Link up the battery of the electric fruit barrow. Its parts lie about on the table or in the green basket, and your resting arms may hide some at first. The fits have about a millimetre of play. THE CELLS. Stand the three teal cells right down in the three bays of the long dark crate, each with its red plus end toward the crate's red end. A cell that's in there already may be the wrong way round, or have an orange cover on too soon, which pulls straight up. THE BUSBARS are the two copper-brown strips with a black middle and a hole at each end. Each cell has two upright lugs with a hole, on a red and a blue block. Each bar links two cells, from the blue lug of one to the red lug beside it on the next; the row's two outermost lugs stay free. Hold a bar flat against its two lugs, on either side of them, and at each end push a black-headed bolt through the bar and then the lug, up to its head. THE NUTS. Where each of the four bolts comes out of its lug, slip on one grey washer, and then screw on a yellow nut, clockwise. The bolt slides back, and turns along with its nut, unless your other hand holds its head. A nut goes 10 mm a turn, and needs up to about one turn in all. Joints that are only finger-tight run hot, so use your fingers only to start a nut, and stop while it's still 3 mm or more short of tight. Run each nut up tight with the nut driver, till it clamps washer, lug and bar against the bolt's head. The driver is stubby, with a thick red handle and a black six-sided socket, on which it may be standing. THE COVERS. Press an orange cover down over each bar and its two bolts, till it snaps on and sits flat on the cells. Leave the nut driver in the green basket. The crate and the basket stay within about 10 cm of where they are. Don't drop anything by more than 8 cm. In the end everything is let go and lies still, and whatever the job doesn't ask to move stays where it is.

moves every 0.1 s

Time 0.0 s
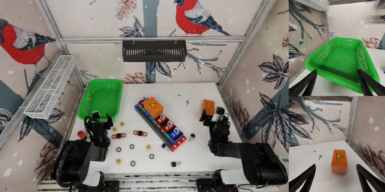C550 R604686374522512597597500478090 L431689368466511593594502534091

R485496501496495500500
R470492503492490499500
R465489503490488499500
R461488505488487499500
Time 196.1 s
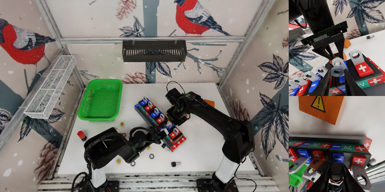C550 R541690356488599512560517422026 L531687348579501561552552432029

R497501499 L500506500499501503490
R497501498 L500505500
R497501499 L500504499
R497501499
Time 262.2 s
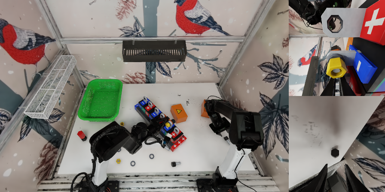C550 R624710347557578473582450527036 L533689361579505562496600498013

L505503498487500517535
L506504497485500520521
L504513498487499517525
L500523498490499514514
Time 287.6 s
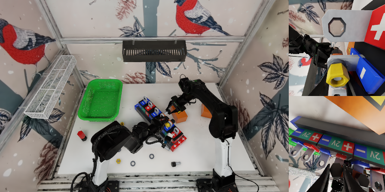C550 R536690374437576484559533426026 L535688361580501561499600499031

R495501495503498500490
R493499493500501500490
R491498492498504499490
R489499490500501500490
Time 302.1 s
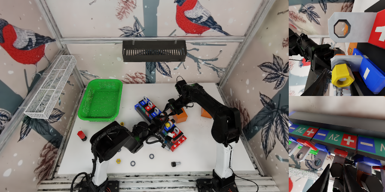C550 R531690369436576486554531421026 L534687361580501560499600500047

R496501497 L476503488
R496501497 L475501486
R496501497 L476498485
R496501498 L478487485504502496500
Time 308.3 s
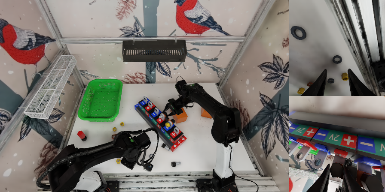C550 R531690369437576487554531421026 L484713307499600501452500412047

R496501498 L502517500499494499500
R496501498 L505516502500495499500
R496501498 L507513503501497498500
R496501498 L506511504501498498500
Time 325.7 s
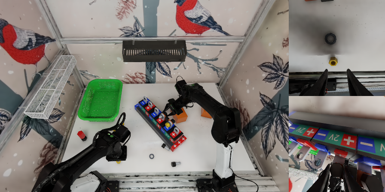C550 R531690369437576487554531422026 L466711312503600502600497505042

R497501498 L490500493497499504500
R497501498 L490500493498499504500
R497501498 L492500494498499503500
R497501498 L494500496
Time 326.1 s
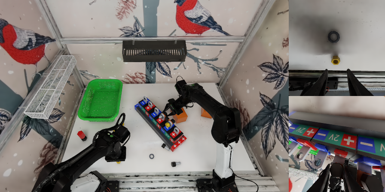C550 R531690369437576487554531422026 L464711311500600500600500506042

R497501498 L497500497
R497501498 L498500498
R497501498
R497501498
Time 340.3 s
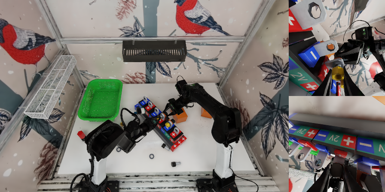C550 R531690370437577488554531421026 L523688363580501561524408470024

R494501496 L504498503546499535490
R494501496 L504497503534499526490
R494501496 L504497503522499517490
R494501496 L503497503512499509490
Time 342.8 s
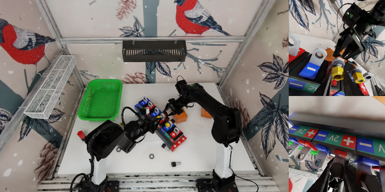C550 R531690370437577488554531421026 L523688364579501561554454430024

R494500496 L501498498548499536490
R495500496 L501499498550499538490
R495501496 L501499499550499539490
R497501498 L501500500551499539490
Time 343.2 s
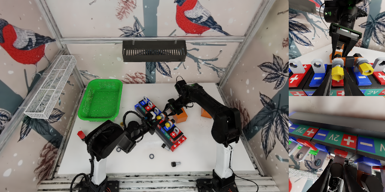C550 R531690369437577487554531422026 L523688363579500561561510421024

R497501498 L501500500537499528490
R497501498 L503500500523500518490
R497501498 L504499502511500510490
R497501498 L505500503506500505490
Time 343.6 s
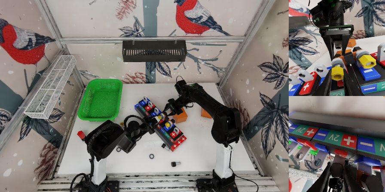C550 R531690369437577487554531422026 L524688364579500561556539427024

R497501498 L500500500500500500490
R497501498 L500500500500500500490
R497501498
R497501498
R497501498
R497501498
R497501498
R497501498
R497501498
R497501498
R497501498
R497501498
R497501498 L500500500515500511490
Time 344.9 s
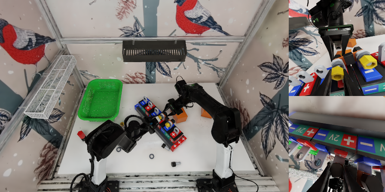C550 R531690369437577487554531422026 L524688364579500561555541428024

R497501498 L502500501530499522490
R497501498 L503500502542499532490
R497501498 L505500503548499536490
R497501498 L506500504552499539490
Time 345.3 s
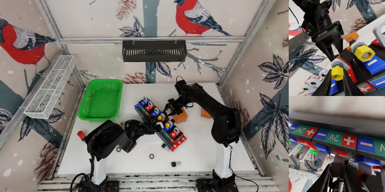C550 R531690369437577487554531422026 L524688364579500561539577449024

R497501498 L507500505553499540490
R497501498 L507500506554499541490
R497501498 L507499505554499541490
R497501498 L506499505554499541490
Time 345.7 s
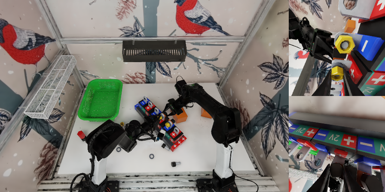C550 R531690369437577487554531422026 L525688364579500561503600496024

R497501498 L506500504554498541490
R497501497 L505499504540499530490
R497500497 L505500504525499519490
R497501497 L504500504513499510490
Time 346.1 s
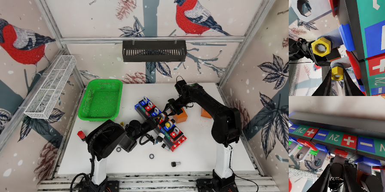C550 R531690369437577487554531422026 L525688364579500561476592531024

R497501498 L504500503506500505490
R497500497 L500500500500500500490
R497501497 L500500500500500500490
R497501498
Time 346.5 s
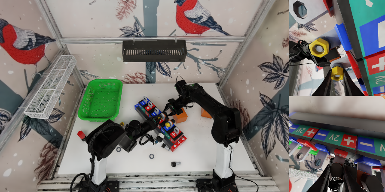C550 R531690369437577487554531422026 L525688365579500561474590534024

R497501498
R497501498
R497500497
R497501498
R497501498
R497501498
R497500498
R497501498
R497500497
R497500497 L500500500500500500518
R497501498 L500500500500500500518
R497501498 L500500500500500500516
R497501497
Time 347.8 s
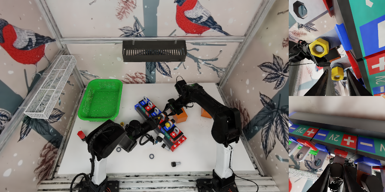C550 R531690369437577487554531422026 L525688365579500561474590534040

R497500498
R497501498
R497501498
R497501498
R497500498
R497500498
R497501498 L488501492499500500500
R497501498 L475501485498500500500
R498500499500499501517 L466504483491497501500
R498500499500500501517 L464501486485495502500
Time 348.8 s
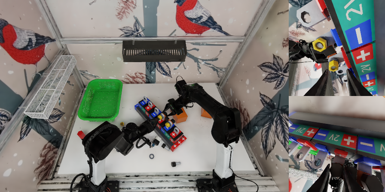C550 R530689370437577488554533423034 L519690360578505562471591529040

R498500499500500501515 L468501492480493502510
R502502495 L471508494476492504510
R515493499498500499500 L472521494472491505506
R526484503499499498500 L471530494469490507500
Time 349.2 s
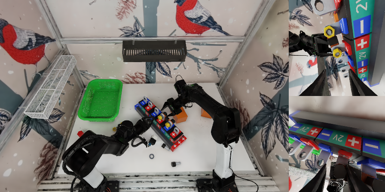C550 R529689371436576489554535424042 L512686359574515565470595513050

R527483503 L476530494475492507500
R524478501504495493500 L475529494475491507500
R521480497509492488500 L474526494474490506500
R519478495514489484494 L471522495473488506500
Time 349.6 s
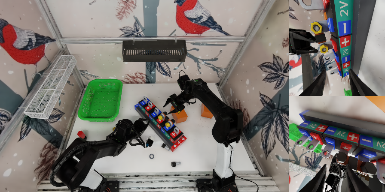C550 R533681372438578492558538428041 L505692358567534566464593488050

R520478494517489481494 L470516496473487505500
R519476492518488480500 L470516495473486505500
R521472492520487479500 L469519492472486505500
R520473491520486479500 L468520490472485506500
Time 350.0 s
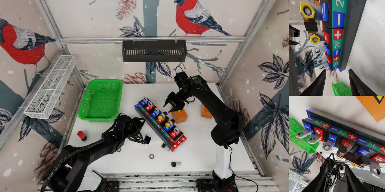C550 R532675370451587498572540444037 L498695358557552564464586463050

R520478487519485479500 L468519490472485506500
R517487482517483479500 L468517489473484506500
R514492479515481479500 L468516489474484506500
R511498476513479480500 L468516487474483506500
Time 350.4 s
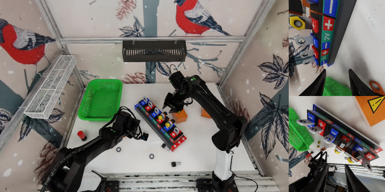C550 R530671363463593505586536465037 L490699357545569557466572440050

R510505473510478480500 L468515487474483506500
R509512471508477481500 L468516486474482506500
R507514471507477482500 L467519485474482507500
R505515471506476483500 L467520484474482507500
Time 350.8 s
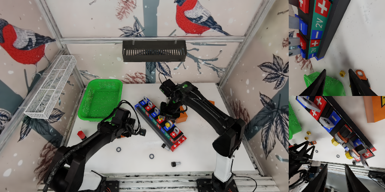C550 R526676352475597501596525490037 L482701356532581548475556421050

R502515472506476485500 L467519484474482508500
R502516474505476485500 L468517484474481508500
R502516475505476486500 L468516483475481508500
R502516478506476486500 L468515482475481508500
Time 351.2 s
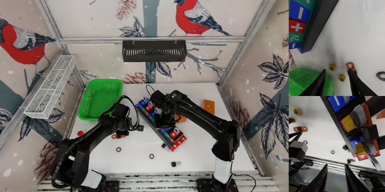C550 R521682340486599497598514516037 L475705355519592534487537408050

R503519479506476485500 L467514481475481508500
R504521483506476484500 L468513480476481508500
R504523486507476482500 L468512479476481508500
R507528491508478480500 L468512477475481509500
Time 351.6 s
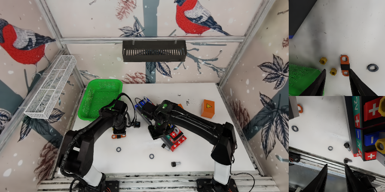C550 R517687330496600499592504540037 L467708354508598518502518402050

R509533493508479478500 L468511477475481509500
R515536500509481475500 L476508479480486507500
R518534506511482474500 L484504479486491505500
R522531513513485475500 L491500481490495503500
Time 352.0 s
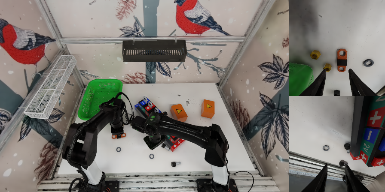C550 R517696325512599504582488556037 L461711353501600506514506401050

R523527517513488476500 L494499484493497502500
R523521519513490479500 L495499487494498501500
R520513519511493484500 L495499488495499501500
R520511517509494485500 L496499490495499501500
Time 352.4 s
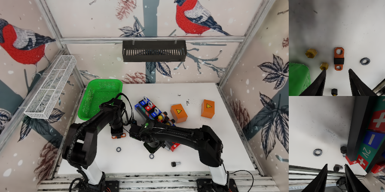C550 R519704326526596515573471562037 L461711350500600503516503401050

R518509516508494486500 L497499493497499500500
R518510515508494485500 L498499497
R518511513507494485500
R518510513507494486500
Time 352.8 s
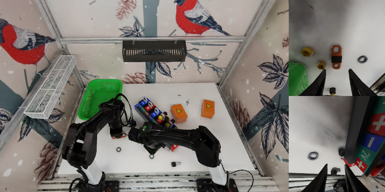C550 R520707327531593522568463563037 L459711349499600500517500401050

R518509513507495486500
R518508513507495486500
R516505513506496488500
R515503512505497489500
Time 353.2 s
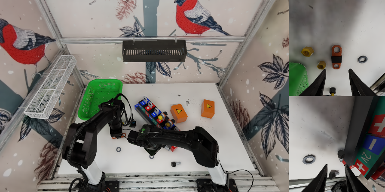C550 R521709328534590526564457563037 L459711349499600500517500401050

R515501511504498491500
R515500510503498491500
R515500510503498491500
R515500510503498491500
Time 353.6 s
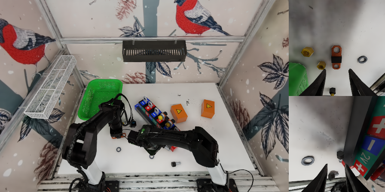C550 R521709329535589528563456563037 L460711349499600500517500401050

R514500508502499492500
R512500506501499493500
R509499503500500495500
R506498502
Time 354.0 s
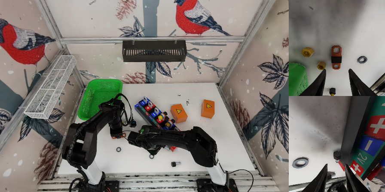C550 R524710330540587530559451564037 L460711349499600500517500401050

R504499501
hold
hold
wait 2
L499509500500502501500
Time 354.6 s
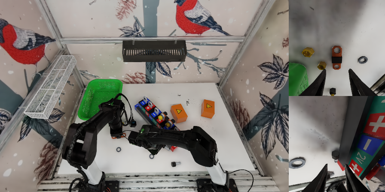C550 R525710330541586529559450564036 L460711349500600500517500401050

L499516501
L498521501500503501500
L498524499499503502500
L498524499499502502500
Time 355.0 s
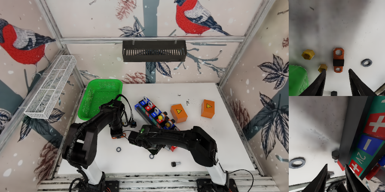C550 R525710330541586529559450564036 L460714350500600503516503401050

L498523498498501502500
L498519498498501502500
L498518497497501502500
L497518496497501502500
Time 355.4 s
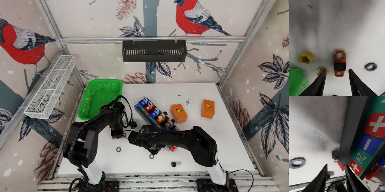C550 R525710330541586529559450564036 L460717351501600504515504401050

L497520495496501502500
L497521494496501502500
L497518495496501502500
L497515494497501502500
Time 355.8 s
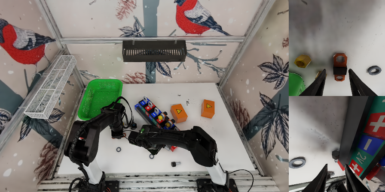C550 R525710330541586529559450564036 L460719351501600504515504401050

L497512495497501502500
L497512494496501502500
L497511494496501502500
L497511494496501502500
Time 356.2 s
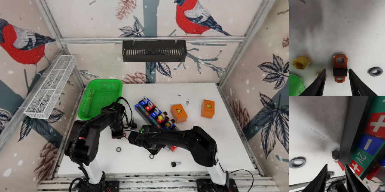C550 R525710330541586529559451564036 L460720351500600503515503401050

L497509494497500502500
L497506496
L498502498
hold
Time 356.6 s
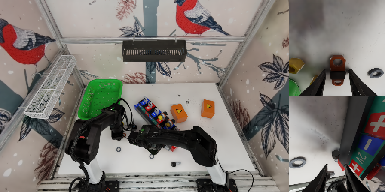C550 R525710330541586529559451564036 L460722349500600501514501401050

L499501500500500501460
L499501500500500501460
L499500501500500501469
L500500501500500501470
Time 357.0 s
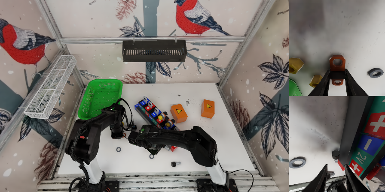C550 R525710330541586529559451564036 L460722349499600501514501401031

L500500501500500500470
L500500501500500500470
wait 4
R504506503496503496500
R509512505493506492500
R510513504493505492500
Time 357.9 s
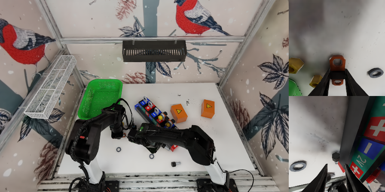C550 R524711332543587526561451563036 L460722349499600501514501401031

R515515500492504491500
R514512496493503492500
R511509496494501494500
R510510497496501495500
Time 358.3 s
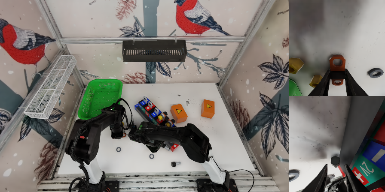C550 R526715333547586520561451563036 L460722349499600501514501401031

R510509497497500496500
R510510497497500496500
R511513497497499496500
R510514497497499496500
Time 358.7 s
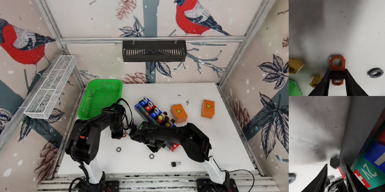C550 R528716333548585519561451562036 L460722349499600501514501401031

R510514497498499497500
R508512497498499497500
R508510497498499497500
R506507498498499497500
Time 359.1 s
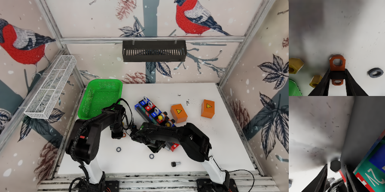C550 R528718333548585519561451563036 L460722349499600501514501401031

R507506497498499497500
R507506497498499497500
R507506497498499497500
R506504497498499497500
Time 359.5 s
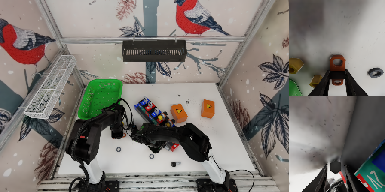C550 R529719333549585519560451563036 L460722349499600501514501401031

R503503498
R502502499
R502501499
R502501499
R502501499
R502501499
R502501499
R502501499
R502501499
R502501499
R502501499
R502501499
R502501499
